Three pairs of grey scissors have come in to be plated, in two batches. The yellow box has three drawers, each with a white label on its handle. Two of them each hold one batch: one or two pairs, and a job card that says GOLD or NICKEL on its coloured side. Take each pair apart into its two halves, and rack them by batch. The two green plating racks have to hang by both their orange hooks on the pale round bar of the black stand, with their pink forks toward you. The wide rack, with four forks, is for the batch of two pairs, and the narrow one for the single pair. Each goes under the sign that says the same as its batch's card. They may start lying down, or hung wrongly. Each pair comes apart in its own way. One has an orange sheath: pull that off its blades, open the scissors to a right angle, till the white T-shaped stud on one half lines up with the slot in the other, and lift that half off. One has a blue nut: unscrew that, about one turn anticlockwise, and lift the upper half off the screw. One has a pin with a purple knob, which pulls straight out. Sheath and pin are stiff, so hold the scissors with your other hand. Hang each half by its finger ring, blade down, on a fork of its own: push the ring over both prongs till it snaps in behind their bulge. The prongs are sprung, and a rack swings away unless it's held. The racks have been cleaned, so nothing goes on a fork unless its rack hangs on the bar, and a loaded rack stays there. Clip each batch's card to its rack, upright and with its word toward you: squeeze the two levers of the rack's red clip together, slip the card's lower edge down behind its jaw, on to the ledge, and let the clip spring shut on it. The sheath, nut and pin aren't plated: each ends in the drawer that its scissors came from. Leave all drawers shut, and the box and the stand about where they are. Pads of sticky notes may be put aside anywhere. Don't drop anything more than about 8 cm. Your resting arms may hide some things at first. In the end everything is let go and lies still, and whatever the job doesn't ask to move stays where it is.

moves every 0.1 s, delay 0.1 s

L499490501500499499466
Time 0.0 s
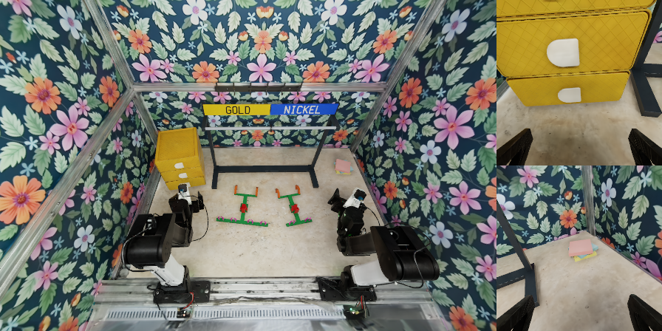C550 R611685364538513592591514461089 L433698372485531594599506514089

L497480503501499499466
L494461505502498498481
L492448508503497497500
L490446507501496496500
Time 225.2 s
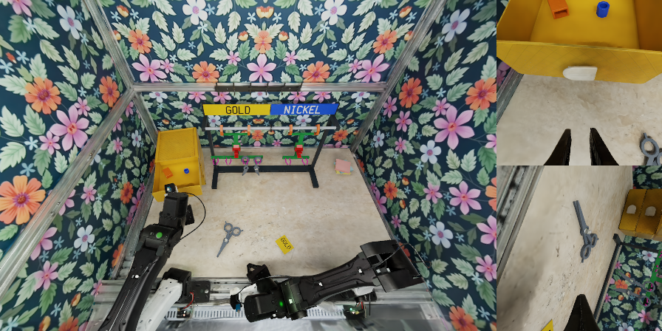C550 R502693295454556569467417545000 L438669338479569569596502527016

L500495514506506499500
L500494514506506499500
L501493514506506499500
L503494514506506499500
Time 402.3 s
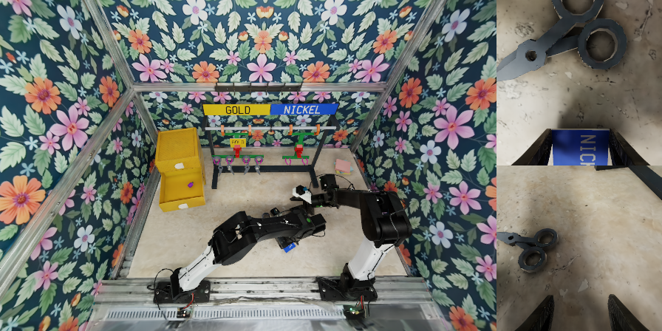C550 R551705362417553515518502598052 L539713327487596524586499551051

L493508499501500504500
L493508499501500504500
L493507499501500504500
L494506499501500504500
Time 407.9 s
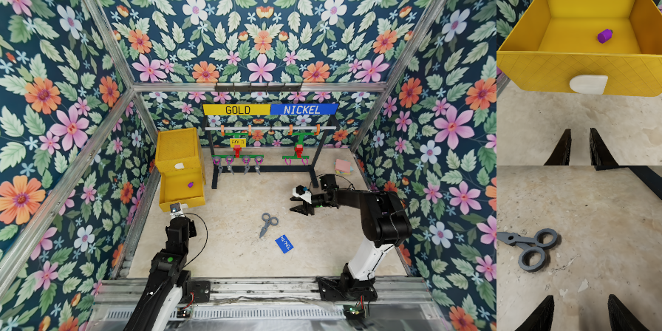C550 R551705362417553515518502598052 L435691339477552583597503525016

L505478513511506499500
L507479512511506499500
L506478512511505499500
L506479511511504499500
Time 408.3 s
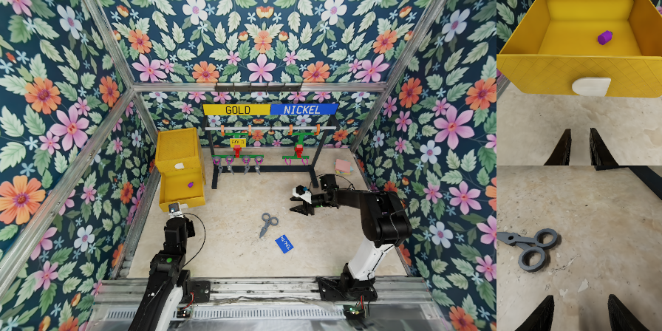C550 R551705362417553515518502598052 L434691340479551583597503523016

L505478511511504499500
L504480510510503499500
L502484508508502499500
L501489506505501500500
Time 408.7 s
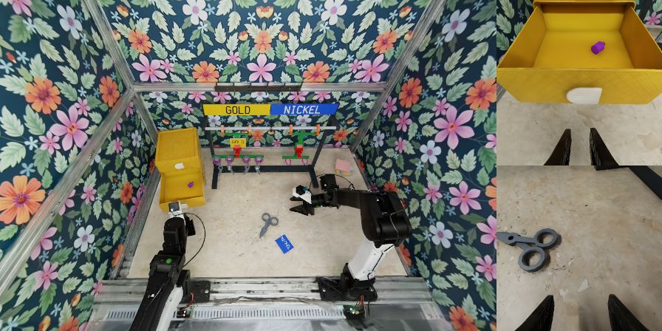C550 R551705362417553515518502598052 L435688341482546587598501520016

L500493503503500500500
L500496501
hold
hold
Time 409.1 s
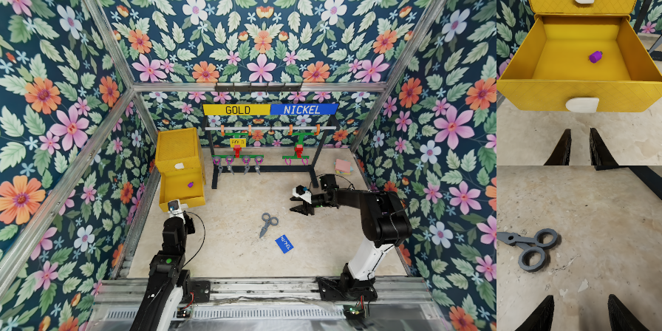C550 R551705362417553515518502598052 L435686342482543588598500520016

hold
L499503510
L497507520
L494508533
L492504541
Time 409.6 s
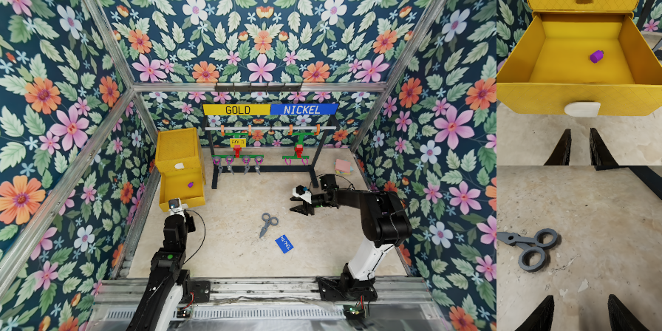C550 R551705362417553515518502598052 L435687344482544588598501520016

L495493534505501500500
L496481540509502500500
L494474545511502500500
L493474548511501500500
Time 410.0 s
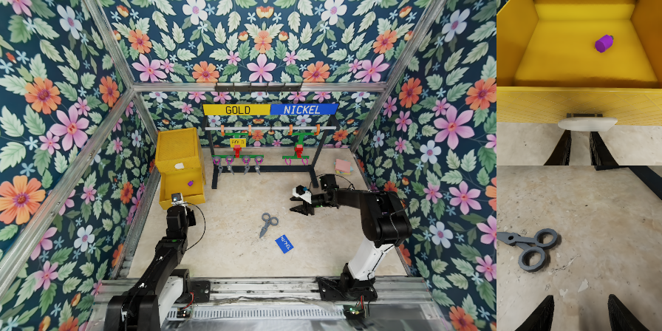C550 R551705362417553515518502598052 L432695354481552583598502521016

L492473552511501500500
L492475551511501500500
L492476549510501501500
L492477548510501501500
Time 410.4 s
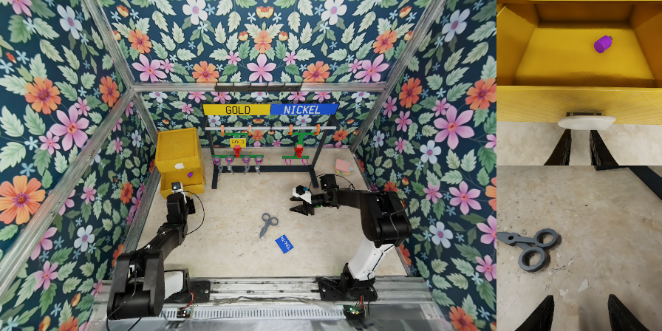C550 R551705362417553515518502598052 L430695367482552584598501520016

L493477543510501501500
L493480539508500501500
L494486528506500500500
L495491522504500500500
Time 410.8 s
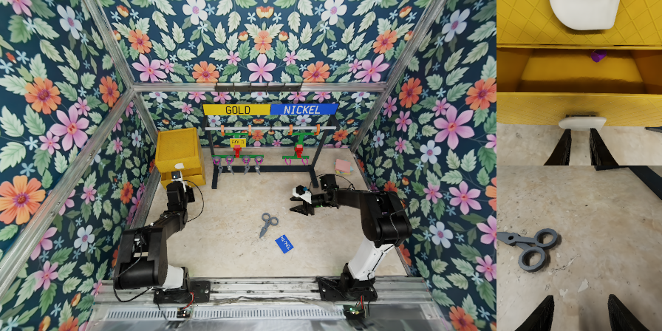C550 R551705362417553515518502598052 L428691379482547586598501520016

L495494518
L495496518
L496496514
L496496512
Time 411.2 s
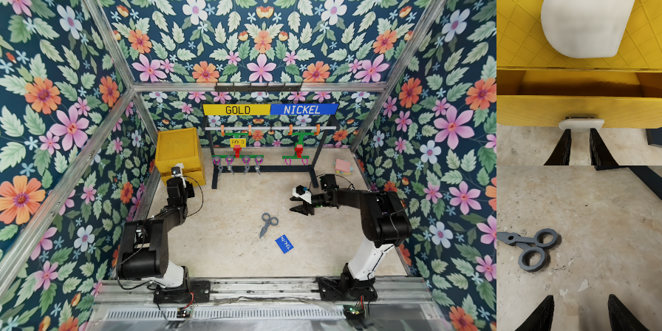C550 R551705362417553515518502598052 L427690383482546587598500520016

L496496512
L496496513
L496497514
L496497512
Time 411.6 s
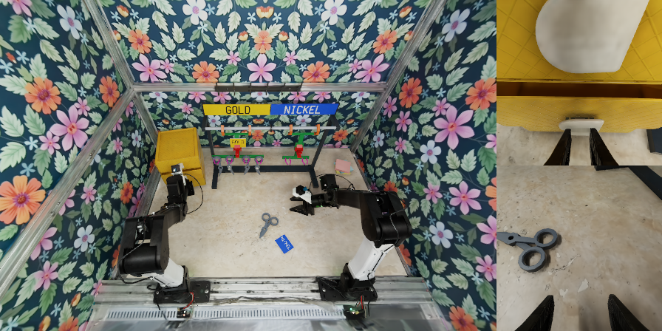C550 R551705362417553515518502598052 L427690386482546587598500520016

L496498509
L497498507
L497498505
L497498505
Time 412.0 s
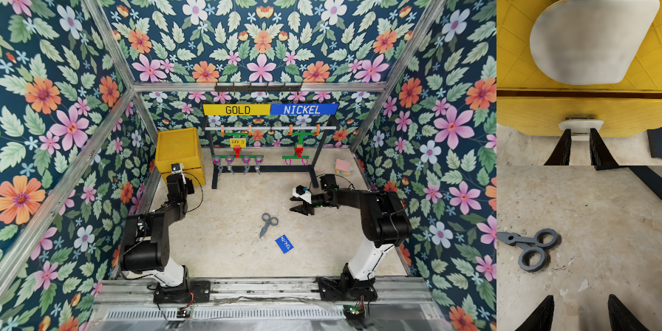C550 R551705362417553515518502598052 L427690387482545587598500520016

L497498505
L497498505
L498498504
L498499503
hold
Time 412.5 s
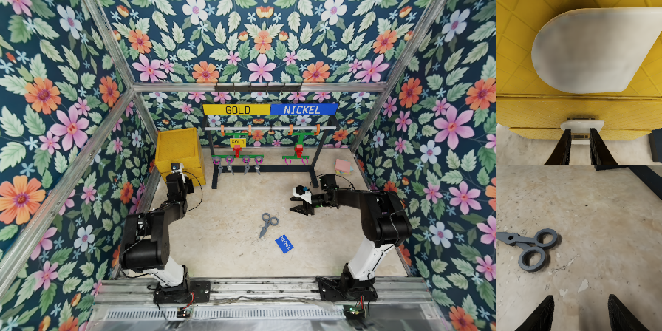C550 R551705362417553515518502598052 L426690388482545588598500520016

hold
hold
hold
hold
R500495504500504500487 L504500485
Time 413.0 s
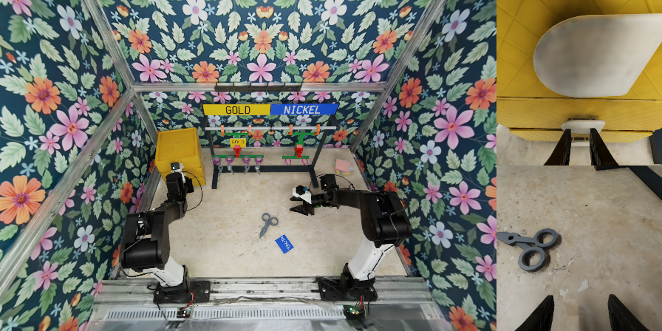C550 R551705362417553515518502598052 L426689389482544588598500520016

R500490507501509500487 L506501472
R500482512501516501493 L519503463499507502500
R501478517502522500500 L531504463498514503500
R501483517502518500500 L526503476498513503500
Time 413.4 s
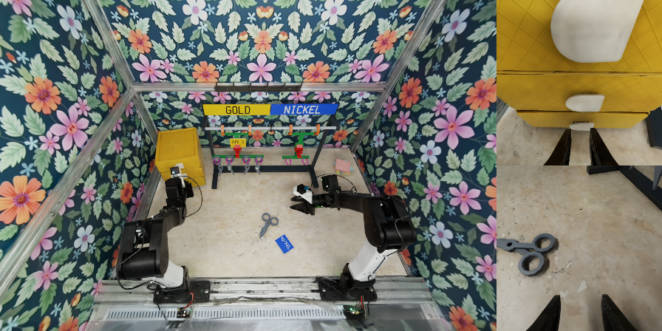C550 R552702362418552521526502596040 L427690382483544588598501518016

R501482519502520500500 L533508483497518503536
R503481519501524500500 L537513485495521504536
R503476517501527501500 L545516482493526504521
R504470518502529501500 L549514481494528505500
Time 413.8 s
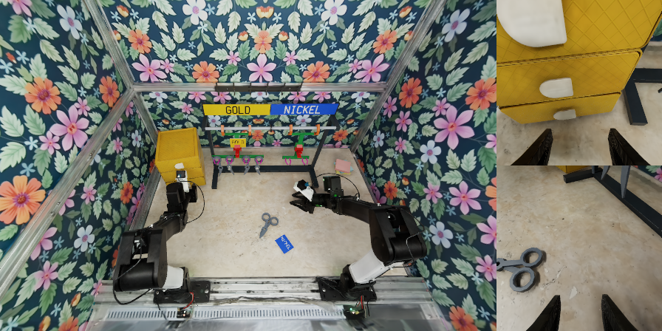C550 R552696364423552536543501590040 L435690378496544590600504502052

R507468520503531501500 L550513480494529505500
R509469519502532501500 L550516478493529505500
R510470518502532501500 L550518477492529505500
R512469518502533502500 L550518475492529506500
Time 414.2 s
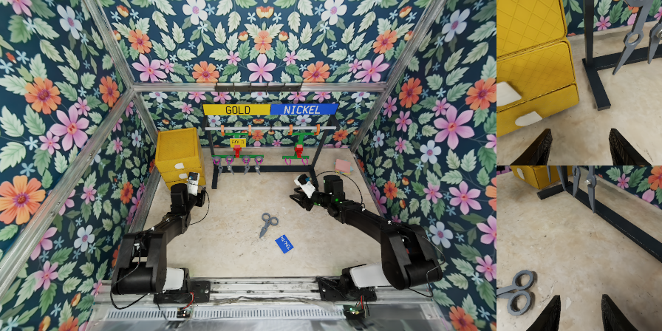C550 R551686367434551555564499577040 L448691376517547587597509476052

R514468518502533502500 L550516475493530506500
R515467517501534502500 L549514475493530506500
R516463519501534502500 L548511477494529505500
R516455522503534502500 L547510478494529505500
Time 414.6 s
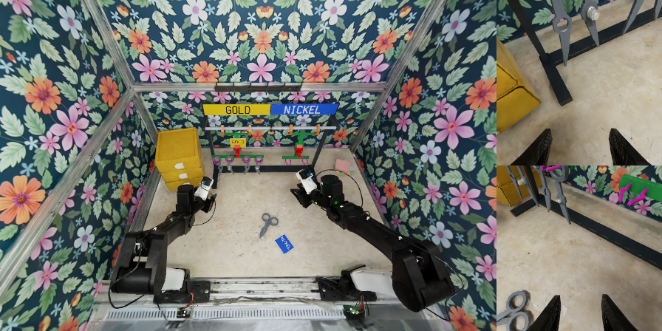C550 R553678368450551570581499559040 L461695371536553577586513450052

R517450525504534502500 L547512477493529505500
R519449525504535501500 L546516475492529505500
R519450526503534501500 L544516474491528505500
R519453527502533501500 L541516473491527505500
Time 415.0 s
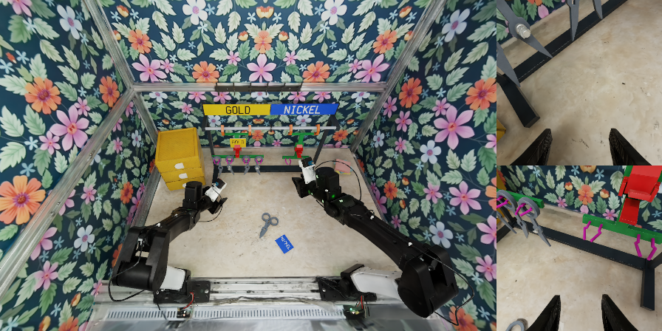C550 R554664374469548582594499535040 L474695368552557564569516429052

R517469523501527500500 L532513476492522504500
R517475521500524500500 L532514475492523504500
R515476520500523500500 L535514474492524505500
R511479517502518500500 L540514472491527505500
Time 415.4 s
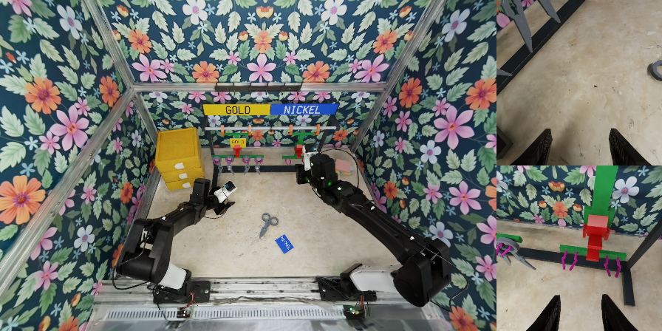C550 R557653380488549587599499514040 L484697365562561550551517416052

R508484512503513500500 L541514470491528506500
R508493506502509500500 L539514470490529506500
R506494506502507500500 L537515469490529506500
R503492507504505501500 L535515468489529506500
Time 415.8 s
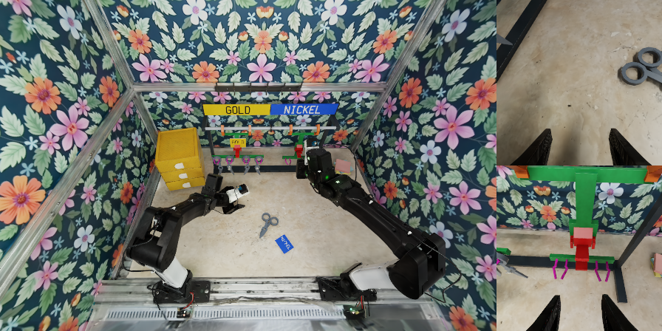C550 R558651382496550587600499505040 L497698363568566531526517405052

R502490508504505501500 L533515466489529507500
R501490508504504501500 L532514466488529507500
R500491506504503501500 L530513466488529507500
R499494503503501501500 L527513466487528507500
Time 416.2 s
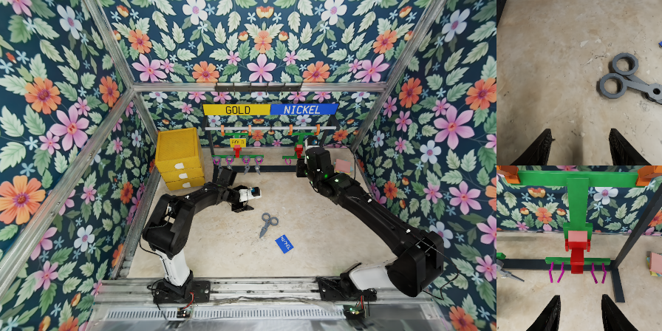C550 R559650383499549587600499502040 L508700360570571511499516401052

R499496502 L522513466487527507500
L514512467487521506500
L510510468487519506500
L507509469487517506500
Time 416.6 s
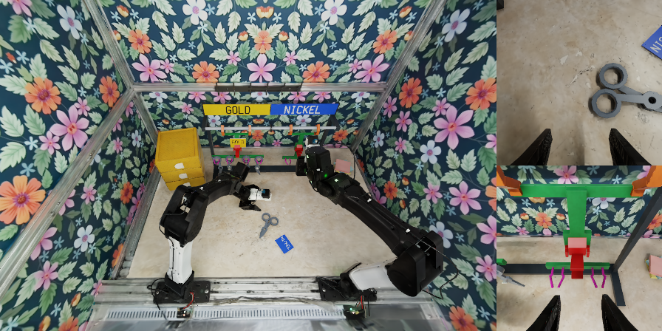C550 R559648384500547588600499501040 L517702359566575494476513404052

L508507472488516505500
L507507471488514505500
L503506471488511504500
L503505472488511504500
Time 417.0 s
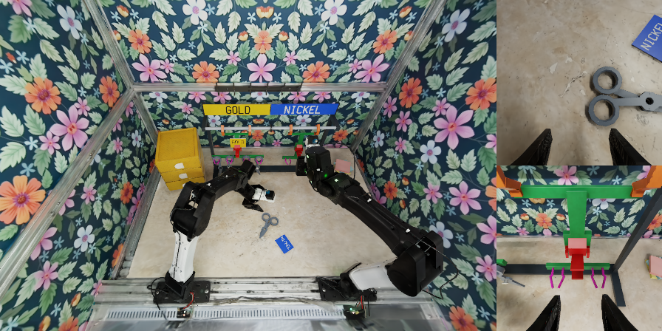C550 R559648384500547588600499501040 L521703359562577484463511408052

L503505474488511504500
L505505475488512504500
L503506474487510504500
L499505472487507504500
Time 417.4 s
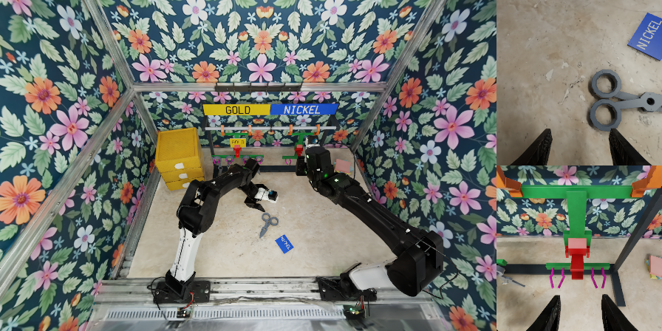C550 R559648384500547588600499501040 L523704359558578478454509411052

L497504472488504503500
L496502474488503503500
L497502475489502502500
L498502476489502502500
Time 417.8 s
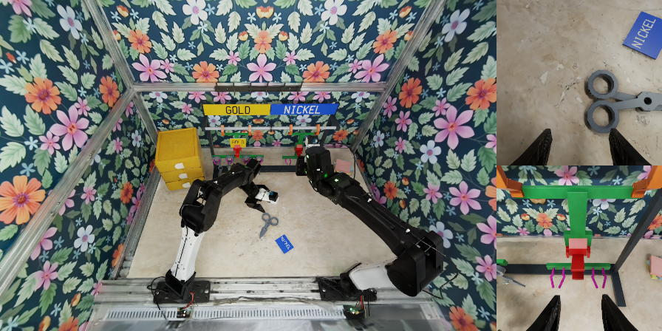C550 R559648384499547588600500501040 L523705358557578475452507413052

L498502479490501502500
L497503483492501502500
L496503489494500502500
L496504493496500502500
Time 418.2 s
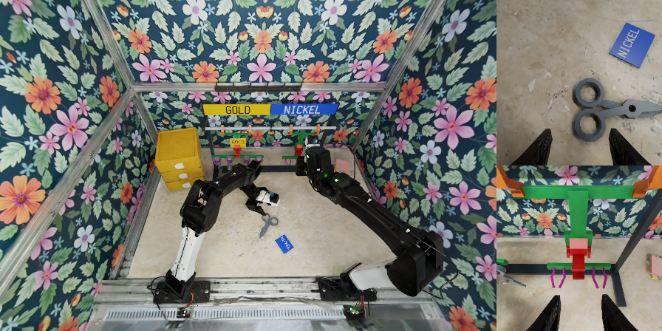C550 R559648384499547588600500501040 L523704353556577469450501413052

L497503497
L499503499
L499502500
L500501501
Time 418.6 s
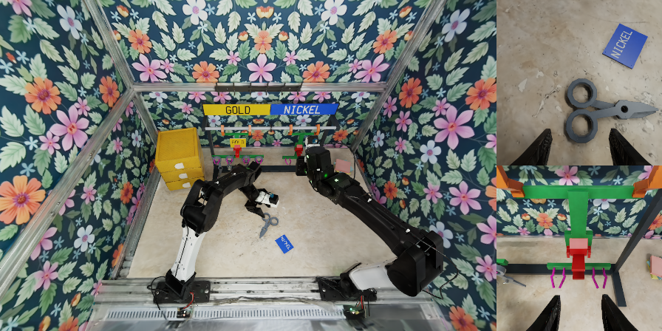C550 R559648384499547588600500501040 L523705352555577466450498413052

hold
L500499502
L501499502
L501499502
L500499502
L501499502
L501499502
L500499502
L500499502
L501499502
L501499502
L501500502
R499506511501500500500 L501510500
R498511520501499501500 L501518498501499500500
R497510520 L501520496
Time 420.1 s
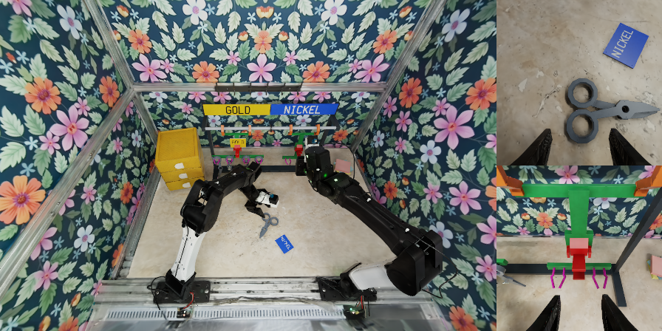C550 R559650385499547588600499501040 L523706352555577467450499413052

R498506521503499501500 L500523495
R497499518505498502500 L501520498
R496497519505498502500 L500520498
R497497515504499502500 L499517498
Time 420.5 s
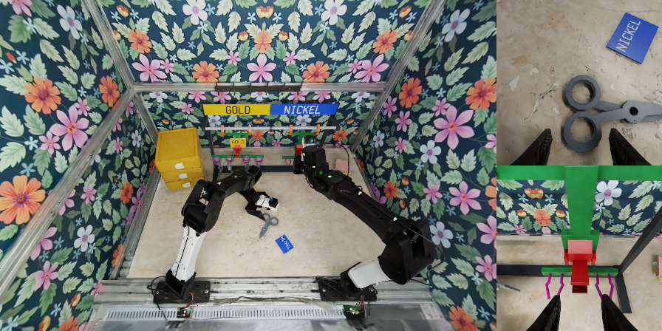C550 R558655390499548587600499502040 L523711351556577468450500413052

R497497513504499501500 L499512497
R497497511503499501500 L499507497
R498497512503499501500 L499505496
R499498512503499501500 L498505496
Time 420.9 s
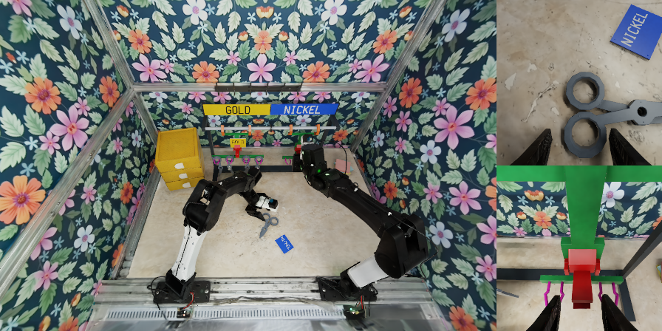C550 R558656394498548588600500502040 L523713352556577468450501413052

R499499511503499501500 L498505495
R499499510 L498504496
R498497508 L498503497
R498495506 L499501499
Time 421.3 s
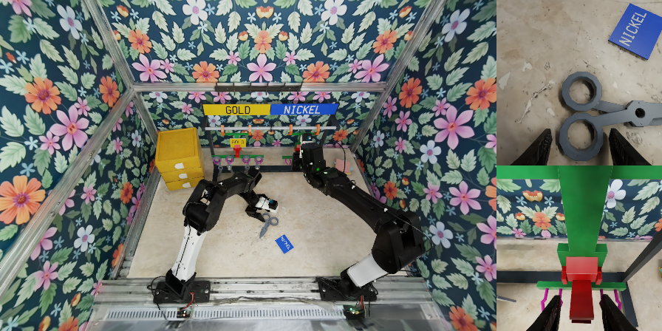C550 R558657396498548588600500502040 L523714351555577467450499413052

R499494504
R499494503
R499495503
R499496503
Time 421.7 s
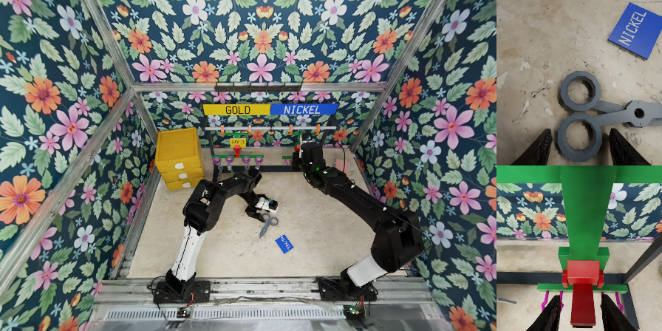C550 R558657397498547588600500502040 L523715351555577467451498413052

R500496502
R500498502
hold
hold
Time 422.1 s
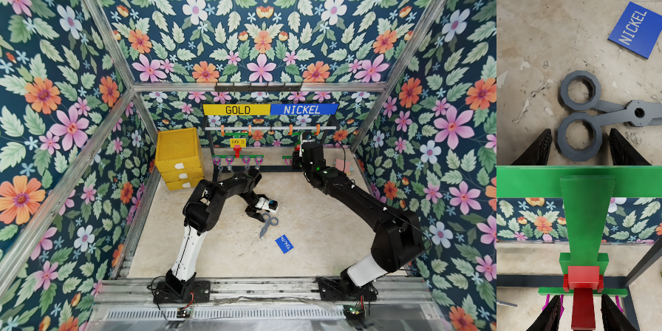C550 R558656397497545589600501503040 L523715351555577467451498413052

hold
hold
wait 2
R500501499499500500465 L500499500500500500475
R500501499499500500465 L500499500500500500475
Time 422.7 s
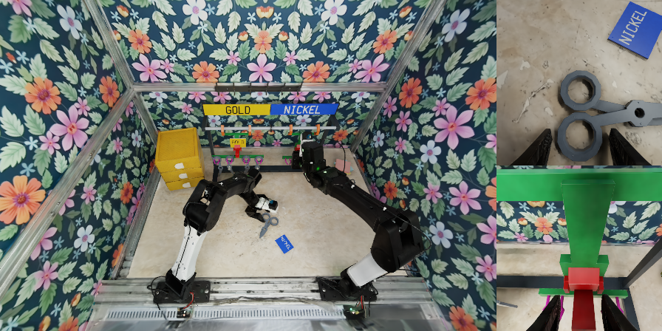C550 R558655398497545589600501503031 L523715351555577467451498413047

R500501499499500500484 L500499500500500500486
R500501499499500500491 L500499500500500500489
R500501499499500500491 L500499500500500500489
R500501499499500500491 L500500500500500500489
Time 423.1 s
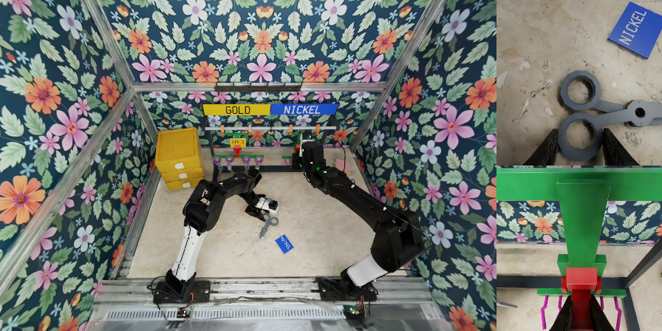C550 R558655398497545589600501503016 L523715351555577467451498413040

hold
hold
hold
hold
R500503499 L500488500
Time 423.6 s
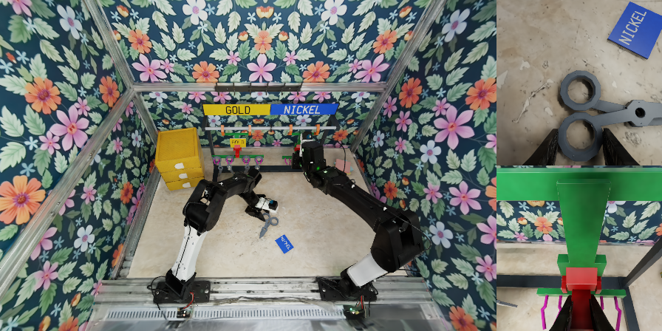C550 R558655397497545589600501503016 L523715351555577467451498413040

R500505500 L500476500
R500505500 L502462503504499499490
R500505500 L506449506509498497490
R500505500 L506450506510498496490
R500505500 L510451509515496494490
